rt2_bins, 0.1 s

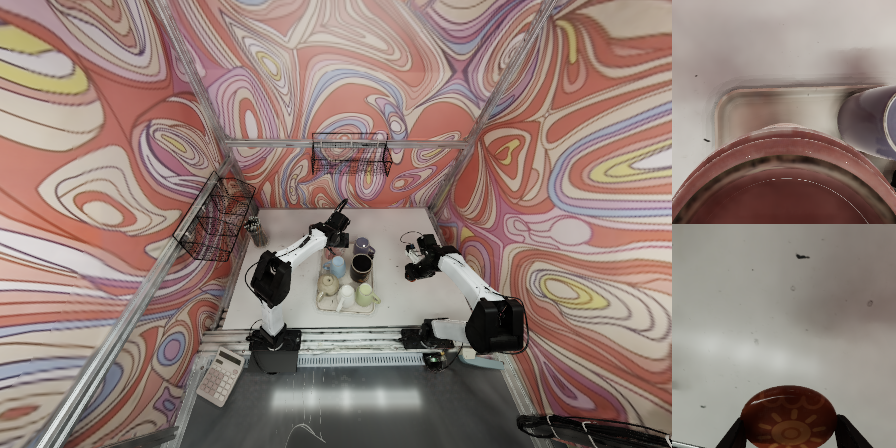R 232 -278 108, 12 10 -99, 21 -98 -8, 52. L 392 62 147, 47 -12 -87, -9 -99 9, 87. Camera -121 71 903, 63 -1 -77, -1 -100 1

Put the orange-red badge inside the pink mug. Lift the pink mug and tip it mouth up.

0 125 132 137 135 125 126 225 126 126 132 122 127 130 130
